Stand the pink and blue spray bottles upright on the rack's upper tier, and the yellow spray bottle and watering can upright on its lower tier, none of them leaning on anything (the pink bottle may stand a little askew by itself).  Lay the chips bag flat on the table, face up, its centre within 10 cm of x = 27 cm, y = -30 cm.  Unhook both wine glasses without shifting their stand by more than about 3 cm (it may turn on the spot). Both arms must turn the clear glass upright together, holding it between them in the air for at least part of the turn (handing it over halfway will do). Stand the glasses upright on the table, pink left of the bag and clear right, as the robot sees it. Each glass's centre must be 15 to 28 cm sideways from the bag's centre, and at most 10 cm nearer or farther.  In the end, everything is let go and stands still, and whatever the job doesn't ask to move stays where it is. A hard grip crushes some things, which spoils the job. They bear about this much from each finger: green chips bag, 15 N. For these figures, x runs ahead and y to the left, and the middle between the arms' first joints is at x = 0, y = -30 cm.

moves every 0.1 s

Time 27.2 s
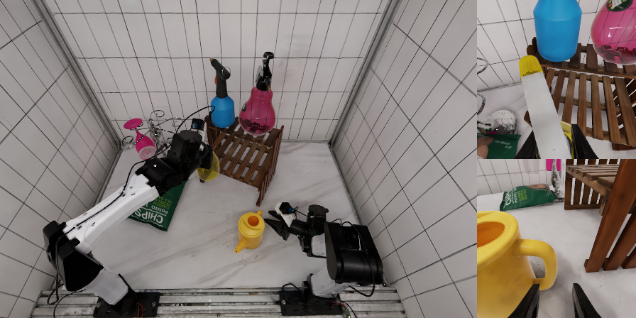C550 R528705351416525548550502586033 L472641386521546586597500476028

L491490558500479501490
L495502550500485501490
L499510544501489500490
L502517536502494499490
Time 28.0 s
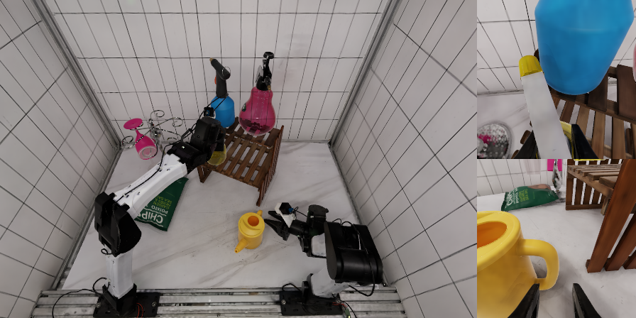C550 R528705350416525548550502587033 L476651408509545589599500490028

L493509505
L493502505
L493500505
L493502504
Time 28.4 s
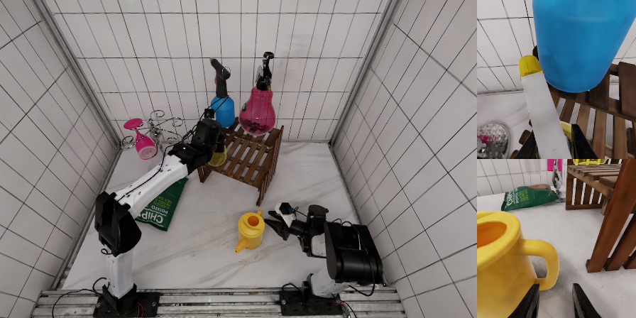C550 R528705350416525548550502587033 L476651408509545589599499490028

L492502504
L493502504
L495502503
L498503501
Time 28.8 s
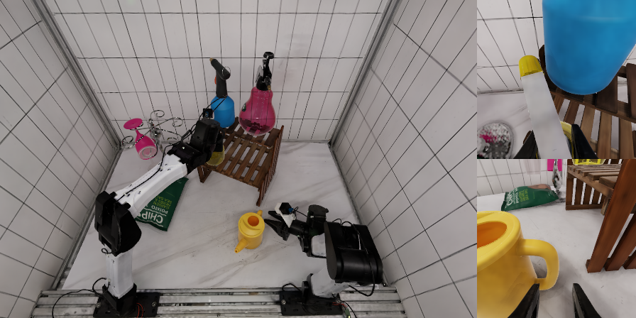C550 R528705350416525548550502587033 L475652409507545589600500492028

L500501500
hold
hold
hold
L500500500500501500534
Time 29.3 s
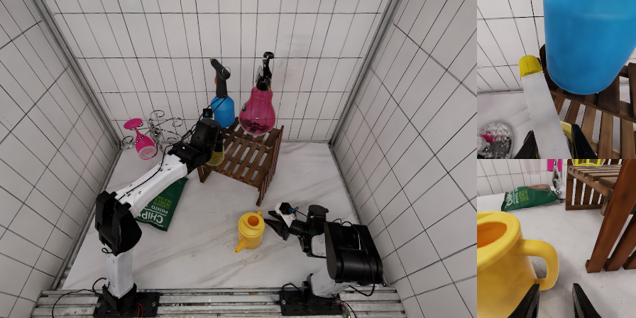C550 R528705350416525548550502587033 L474652409506545589600500493033

L501500500500501500534
L501500499500501500524
hold
hold
hold
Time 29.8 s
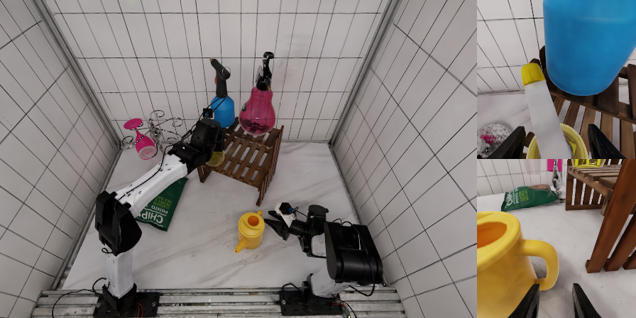C550 R528705350416525548550502587033 L474652409507544589600500492061

R494500504501500500500 L497496486499500500500
R488500507503499500500 L495490473498499501500
R481503512503501500500 L493480461500499500500
R480503519503503499500 L493466454502498498500
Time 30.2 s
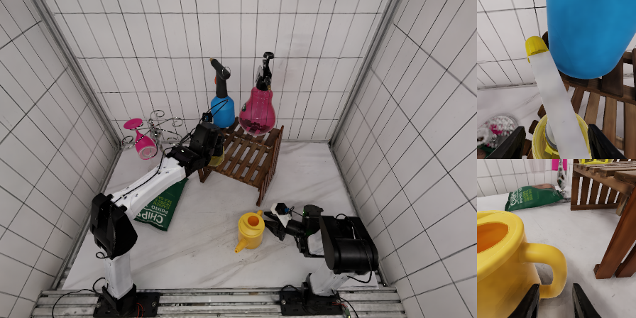C550 R523707350414525544547504588033 L473653403505547588600504492061

R482502520503504499500 L488466457506499495505
R486499520503504499500 L482474465508500494505
R492497516504503499500 L469489471510500493508
R496497510503501499500 L462493475513501492506
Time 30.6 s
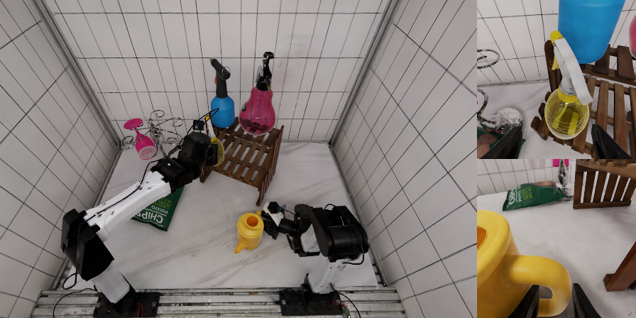C550 R518709352414525544546504588033 L467650390508543590600501491070

R499497508503501499500 L452495475516502492509
R499496508 L447492475520504490506
R499496508 L446493473523505490509
R499497507 L447495472525506490507
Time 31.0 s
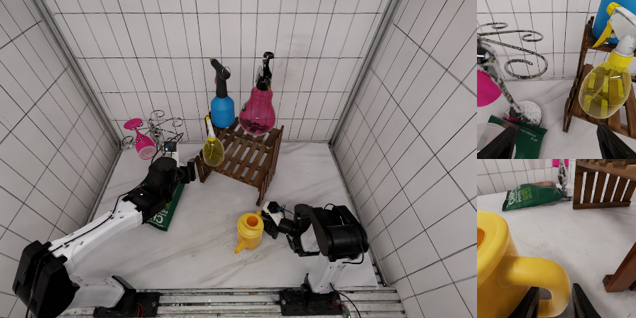C550 R518709353414525544546504588033 L448657382508534594600499492080

R499497507 L451498473526506491509
R499497507 L455500474526506491506
R500497506502502499466 L465502482522505492507
R501499505501502499466 L474503489518505493500
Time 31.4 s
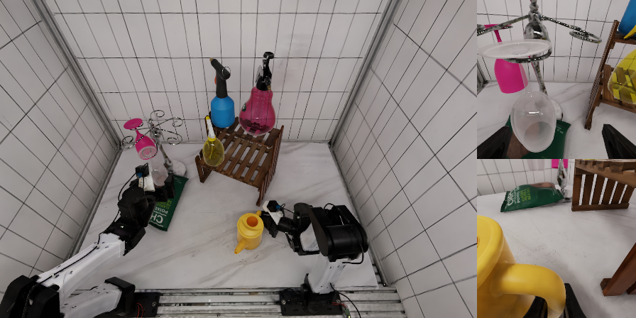C550 R518708354414525545547503588016 L426669372507517598600493494091

R501500502501501500484 L488500496511503496500
R501500502501501500484 L496500498505502498500
R501496499497501499484 L503495500503502499500
R502492496493501498490 L504496500
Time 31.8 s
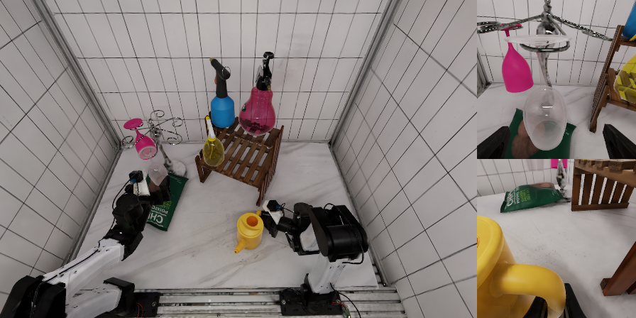C550 R518708354414525545547504588015 L423670371507512599599492494092

R502477504491509498490 L504497500
R503466512491516498490 L503498500
R502456521491526498490 L503498500
R504451528490535499490 L504498500
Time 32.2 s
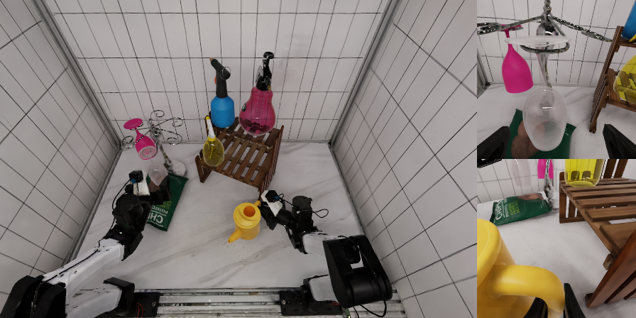C550 R516692358422527557559501580015 L423670371507511599599492494092

R505446532491540500490 L503498500
R508444535493543500490 L503499500
R513449538495542501490 L502499500
R516452540497540501490
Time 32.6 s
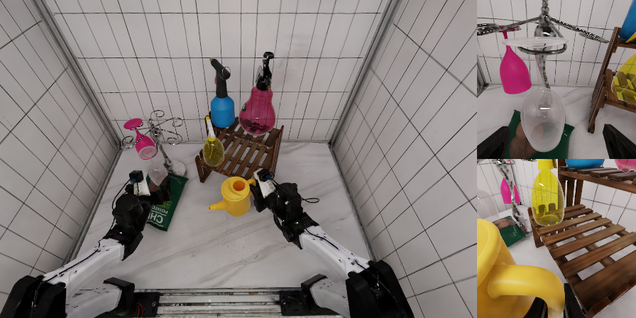C550 R512673366441526577579501561015 L423670371508511599599492492092

R522460545498539501490
R522465549499538501490
R521476550500533501490
R519481548501529501490
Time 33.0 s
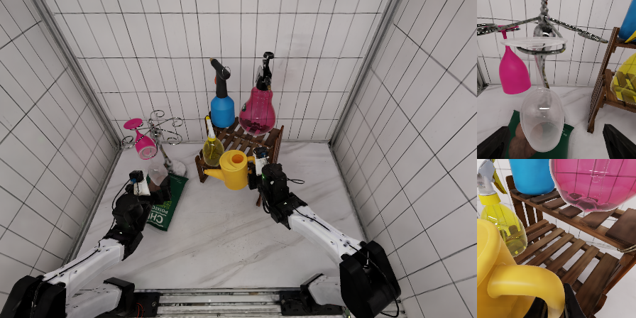C550 R515661383474527593596499528015 L424670371509511599599491492092

R516492543502519502490
R512497540503512504490
R511504534505505505490
R511504532508502507490
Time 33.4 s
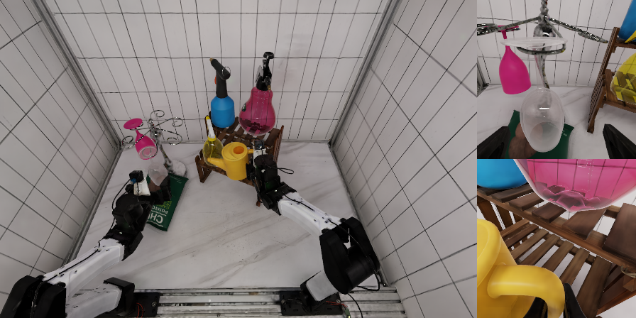C550 R518667394485530594599497516015 L424670371509511599599491492092

R509506522507501506490
R506511512504500504490
R503510504502500502490
R503509502
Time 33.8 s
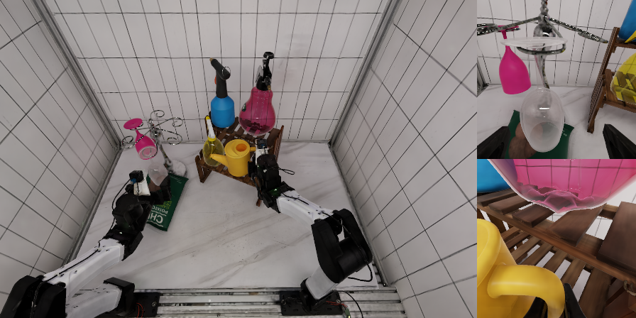C550 R519669398485526596599500515015 L424670371509511599599491492092

R504508501
R504508500
R504508500
R504508500
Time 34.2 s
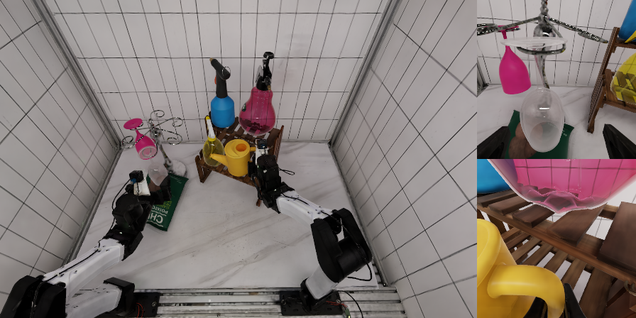C550 R519669399485525596599500515015 L424670371509511599599491492092

R504508500
R503508500
R502507500
R502507500
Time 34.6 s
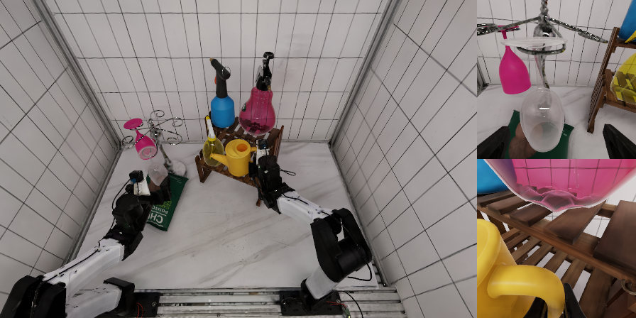C550 R519669399485524596599501516015 L424670371509511599599491492092

R502506500
R502506499
R501506499
R501506499
R501506499
R501506499
R501505499
R501505499
R501505499
R501505499
R501505499
R501505499498500499517
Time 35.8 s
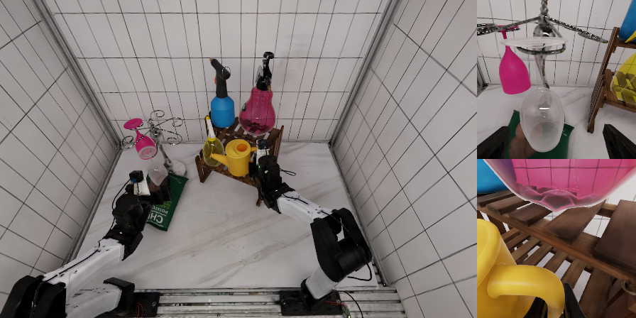C550 R519669399485524596599501516016 L424670371509511599599491492092

R501505499498500499517
R501504500499500499514
R498485503505499504500
R497482502505499504500
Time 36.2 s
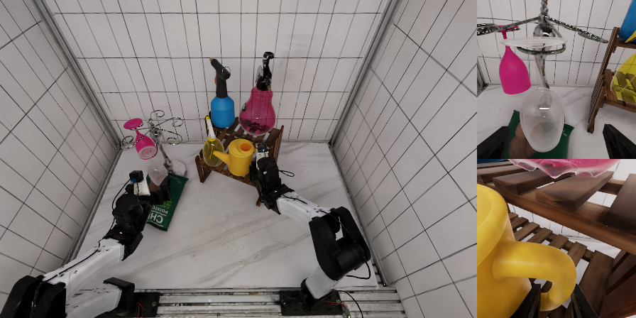C550 R521675398487531594599498515031 L424670371509511599599491492092

R497483502505499504500
R498482497505499504500 L497497502507503499500
R499482492505499504500 L493495504514506497500
R500482487504500503500 L489506511511504498500
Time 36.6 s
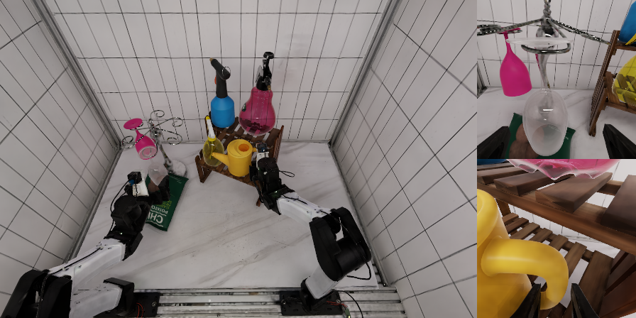C550 R521675398487530594599498515031 L422671372510507599599491491092

R500481484504500503500 L489512516506502499500
R502480476503500503500 L497504527504501499500
R504481469503501503500 L499500536503500499500
R497479458504497504507 L502493537504500499500
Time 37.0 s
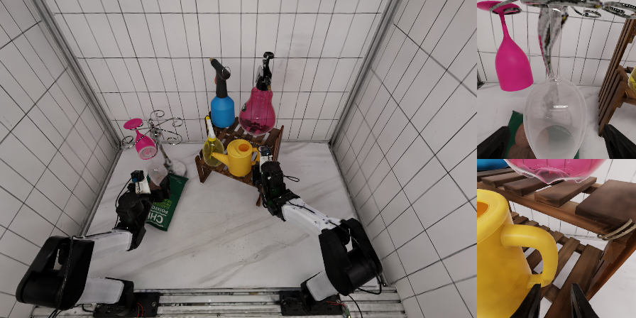C550 R523672392487530595599498514031 L420679379510509599599491491092

R490476454507493505507 L501490532504500499500
R471474445513482509517 L499491518504500499500
R455473438518471512514 L498493509
R440474430522461514522 L498494504
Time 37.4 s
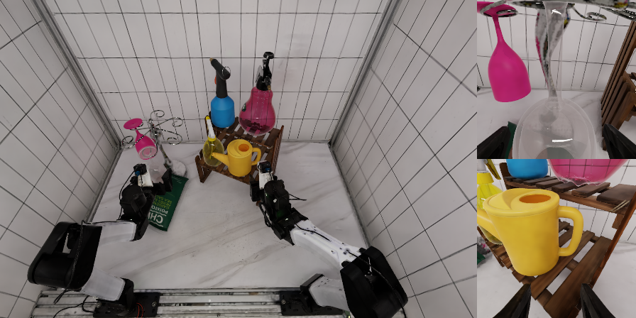C550 R516670372469522593595501531054 L420678386510507599599490491092

R432469426526456516515 L499495503
R433468426526455516521 L499496503
R438468426525457516514 L499496503
R450471437521464515515 L499497503501500500460
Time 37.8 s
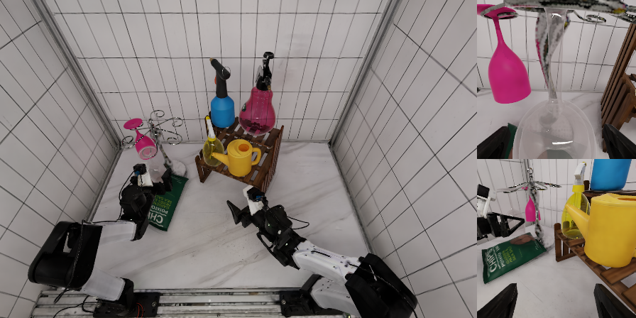C550 R497671351432504573573503568081 L420678387510506599599490491083

R459477446518470513509 L499496503500500500460
R475486468511482508505 L499498502500500500475
R489491483506492504500 L500498501500500500483
R496487492504497504500 L500498500500500500483
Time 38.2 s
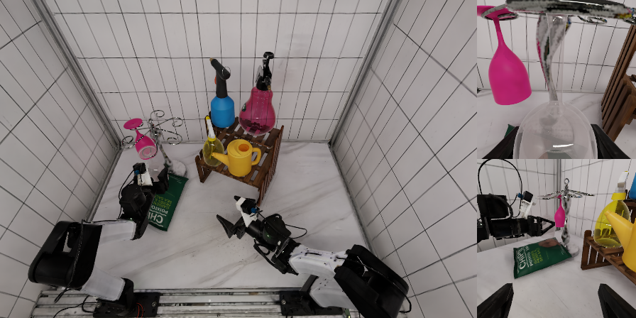C550 R490672343421497561561501579087 L420678387510506599599490491065

R498487494504498504500 L500498500500500500483
R497487493504497504500 L499497500498500502490
R497487494504497504500 L498496499496501504490
R498487494504497504500 L497493498495501507490
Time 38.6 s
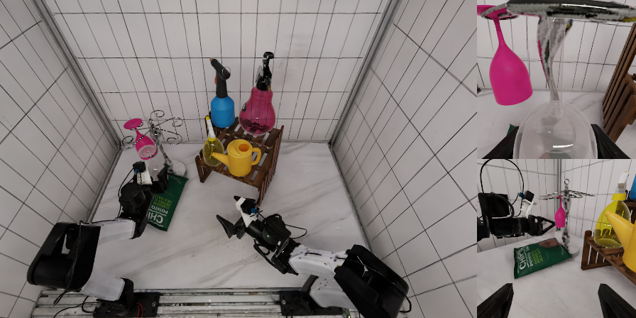C550 R490672343421497561561501579087 L419677388510509599599492491065

R498488494503497504500 L496490496495502510490
R498489494503498503500 L496485497498501509490
R498492495502498502500 L495481498502500506490
R499494496 L498485499502500503490
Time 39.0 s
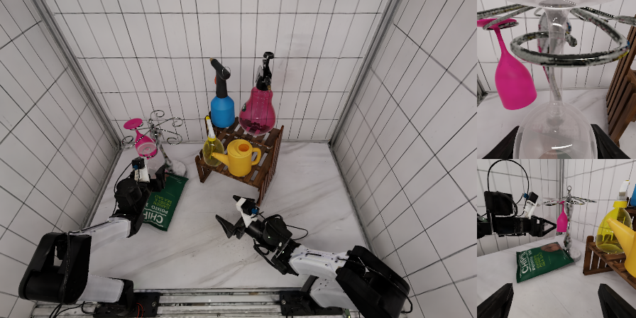C550 R489669342420493560560500580087 L418674387510512599600498490065

R500498499 L499490499
L500490499
L499489499503500501490
L499488499504500501490
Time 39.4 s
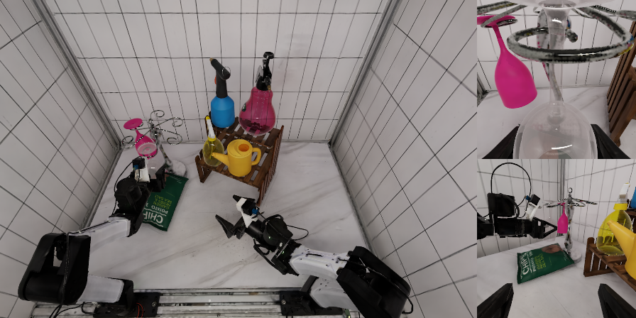C550 R489669342420493559559500581087 L418674387510514599600499490065

L499487499504500500490
L500488499504500500490
L500491499503500500490
L500495500
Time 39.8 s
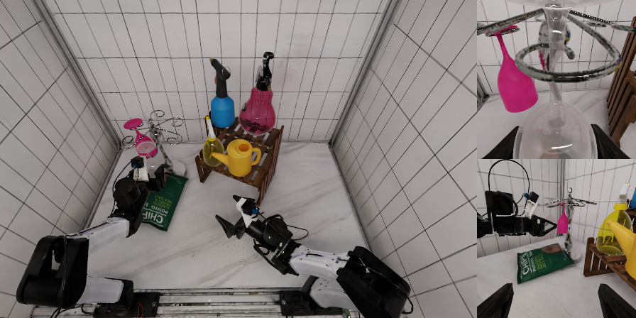C550 R489669342420493559559500581087 L417672387510512599600500490065

L500497500
L500498500
hold
hold
hold
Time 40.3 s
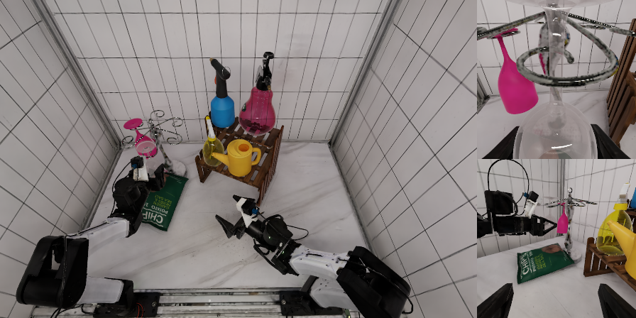C550 R489669342420493559559500581087 L417671387510511599600500490065

hold
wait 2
L502502496500499500490
L504504491500498500490
L508505491
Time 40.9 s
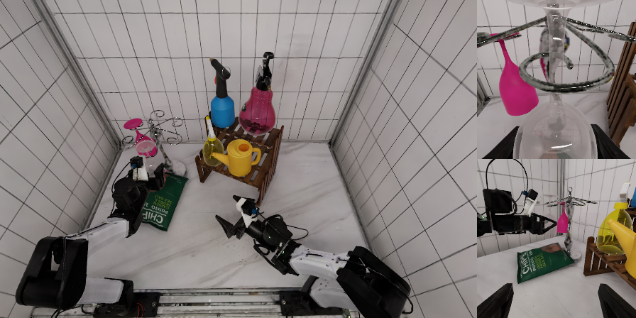C550 R489669342420493559559500581087 L417670387509509599600500490065

L511508492
L512511497
L510513499497498500490
L508514503497498500490
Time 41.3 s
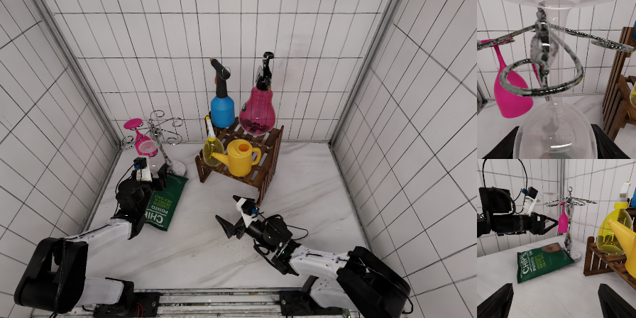C550 R489669342420493559559500581087 L421669386509507599600500490065

L509514506497499500490
L509512509497500500490
L507508510
L504505510
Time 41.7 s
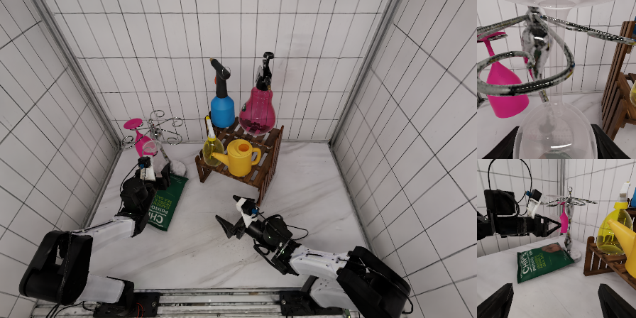C550 R489669342420493559559500581087 L423671388510509599599500490065

L503506510
L502508507
L502508505
L501508502
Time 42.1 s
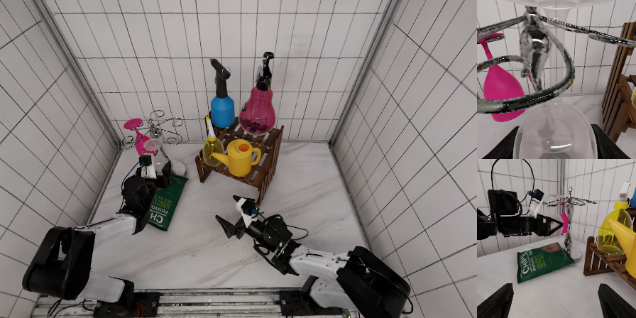C550 R489669342420493559559500581087 L424671390510508599599500490065

L501507502
L501508502
L501508502
L501507502
L501504501
hold
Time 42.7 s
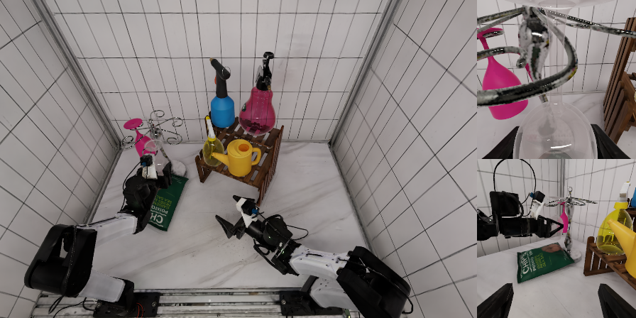C550 R489669342420493559559500581087 L424672390509509599600501491065

hold
hold
hold
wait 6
L500501508499501500490
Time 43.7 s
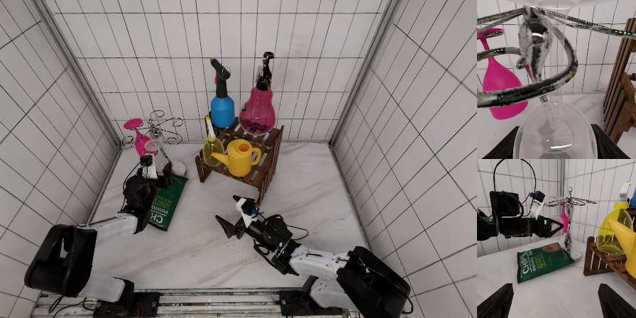C550 R489669342420493559559500581087 L424672390509509599600500491065

L500501517499502500490
L495502520
L491503517499503501490
L485504511499503501490
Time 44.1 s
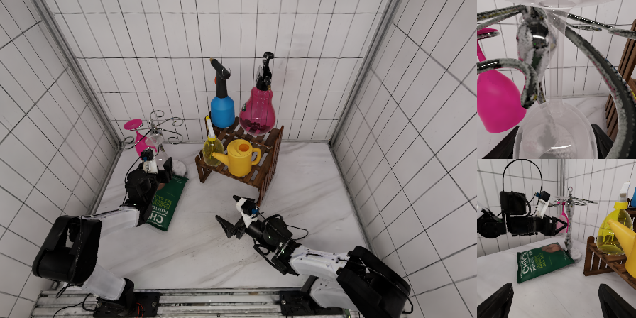C550 R489669342420493559559500581087 L424672396509509599600499491065

L481502509499503501490
L478502505
L477503502
L477504495
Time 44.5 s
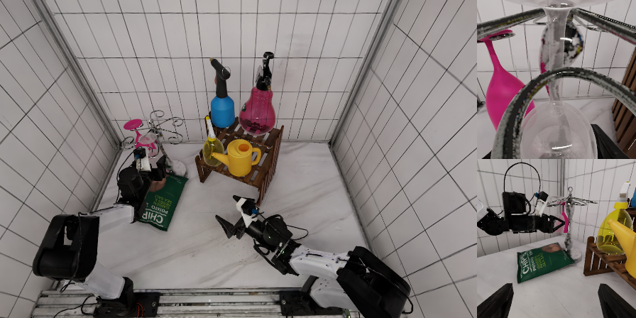C550 R489669342420493559559500581087 L417672398510509599599498490065

L478504490
L480504482
L482505475498501502490
L485504468
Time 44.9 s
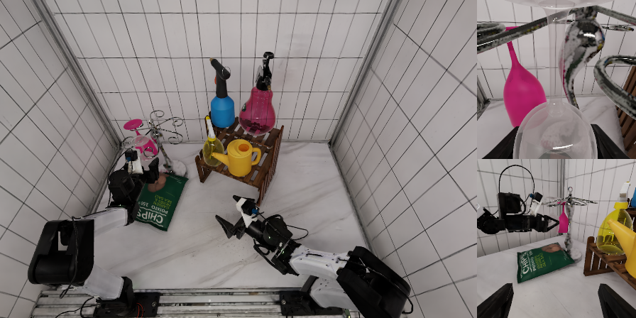C550 R489669342420493559559500581087 L410672395510510599599498490065

L485503465
L486505462
L486506461498501502490
L488508462497501501490
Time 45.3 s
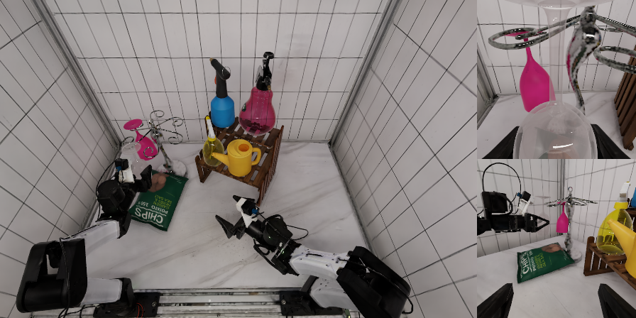C550 R489669342420493559559500581087 L405671384510509599599498490065

L489509463497502501490
L498511463496502494490
L506514463494503487490
L522513466492504476490
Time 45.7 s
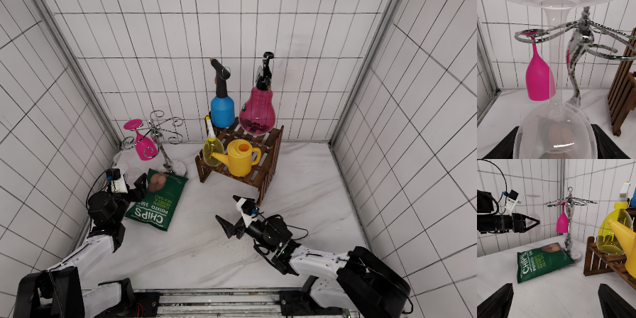C550 R489669342420493559559500581087 L405670374512509599599491489065

L531511471492505468490
L545511475490506460490
L550512478488507455490
L553509481486507453490
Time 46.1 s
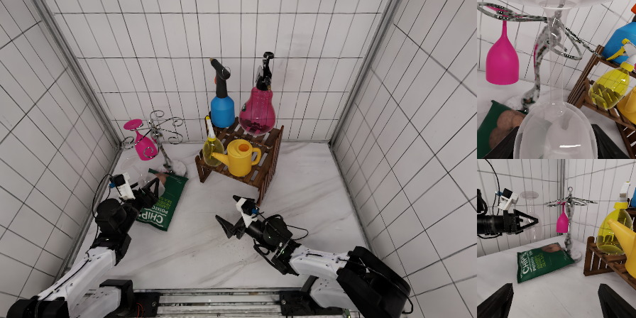C550 R489669342420493559559500581087 L422668366527507596587456478065

L552507483485506453490
L553504486483507454490
L552500488483508454490
L552497492482509456490
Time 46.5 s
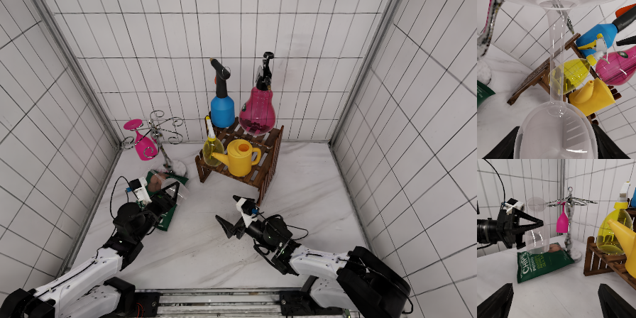C550 R489669342420493559559500581087 L444671361544508589556420479065

L554489494483509457490
L552479496485509456490
L549474496485508455490
L540480497488507467490
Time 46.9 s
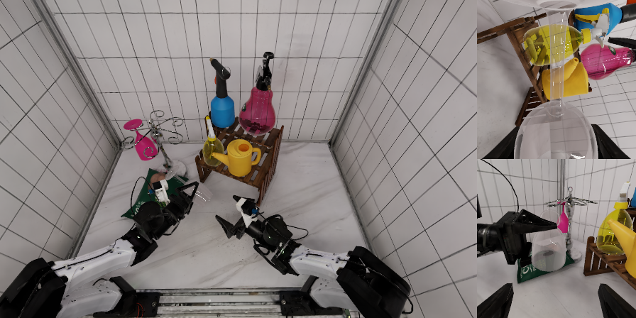C550 R489669342420493559559500581087 L464669358558505581519402493065

L534487497492506479490
L517490500497502489490
L505492501500500494490
L496492503501498496490
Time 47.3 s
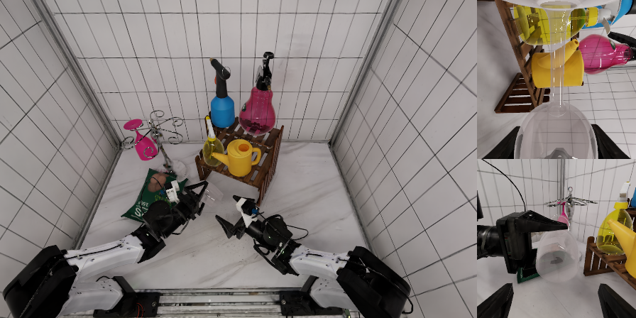C550 R489669342420493559559500581087 L471668358563503577508400498065

L496493503502498497490
L496494502502498498490
L496494502502498499490
L496495502
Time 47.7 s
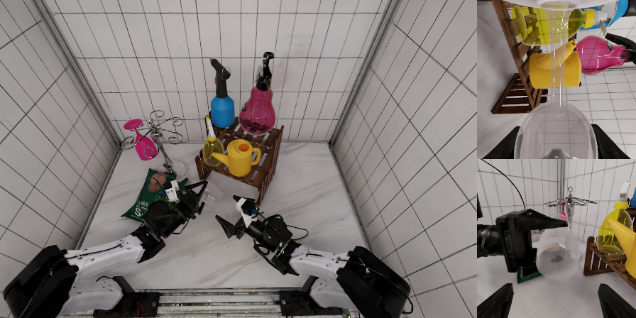C550 R489669342420493559559500581087 L471668358563502578506400498065

L497496501
L498497500
L499497500
L499497500
L499497500
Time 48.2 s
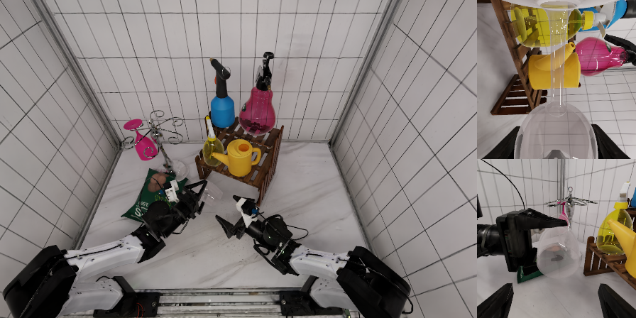C550 R489669342420493559559500581087 L471667358562502578506400498065

L499498500
hold
hold
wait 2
R491495508
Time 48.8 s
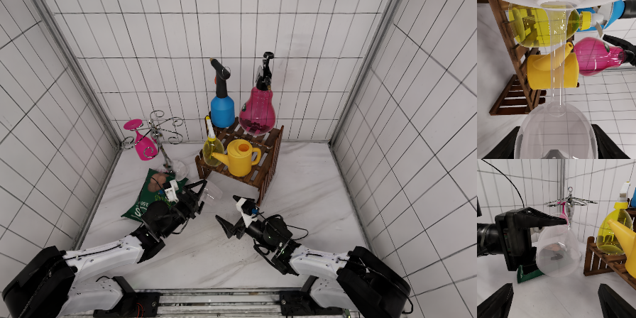C550 R489669342420493559559500581087 L471667358562501578505400497065

R481490515499501500500
R470488524500501501500
R464490527501500501500
R466498526
